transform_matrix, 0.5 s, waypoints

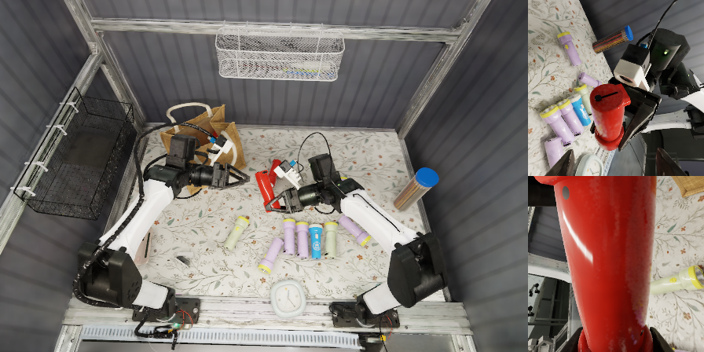R 261 -12 222, -14 93 -35, 54 -22 -81, 46. L 310 74 284, 6 -95 -29, -39 -29 87, 61. Camera -98 6 968, 53 1 -85, 2 -100 0
right matrix: 0.827 0.544 -0.144 0.261 0.307 -0.222 0.925 -0.012 0.471 -0.809 -0.351 0.222; gripper: 0.046
left matrix: 0.919 -0.390 0.056 0.310 -0.065 -0.290 -0.955 0.074 0.389 0.874 -0.292 0.284; gripper: 0.061

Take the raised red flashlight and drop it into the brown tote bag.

right matrix: 0.810 0.565 -0.158 0.261 0.300 -0.167 0.939 -0.010 0.504 -0.808 -0.305 0.238; gripper: 0.001
left matrix: 0.910 -0.411 0.059 0.312 -0.064 -0.277 -0.959 0.075 0.411 0.868 -0.278 0.292; gripper: 0.062
